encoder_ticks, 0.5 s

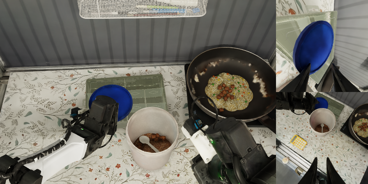R joints 36 70 87 -73 1 1, 229 -138 294, 44 32 -84, 58 -81 0, 22. L joints -28 110 70 2 -13 -102, 482 98 101, 77 -14 -62, 61 -10 79, 52. Camera -5 -8 921, 56 2 -83, 1 -100 -1
2459,2850,3034,1223,2055,2055,22,1735,3305,2845,2066,1895,891,52

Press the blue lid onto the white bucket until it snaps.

2459,2850,3034,1223,2055,2055,22,1717,3255,2798,2017,1881,879,52
